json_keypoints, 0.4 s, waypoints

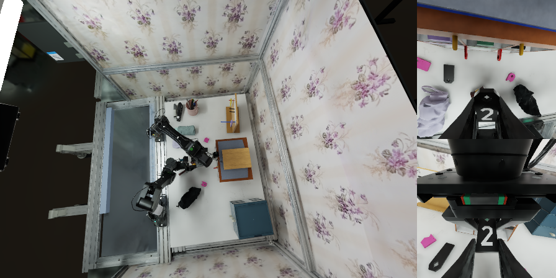R 293 -12 160, 100 4 -6, 5 -98 18, 33. L 335 -9 166, 22 -16 -96, 6 -98 18, 33. Camera 352 -168 1279, 3 27 -96, 99 -11 0
{"right": {"points": [173.0, -16.3, 166.9, 291.5, 14.4, 155.3, 294.0, -38.0, 164.9]}, "left": {"points": [308.7, 10.9, 281.7, 336.5, -34.6, 170.9, 333.4, 17.6, 161.4]}}

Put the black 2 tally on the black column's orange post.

{"right": {"points": [172.9, -16.6, 166.4, 291.6, 8.5, 155.7, 293.6, -32.6, 163.3]}, "left": {"points": [308.1, 10.8, 281.6, 336.4, -45.1, 173.1, 332.1, 25.8, 159.5]}}
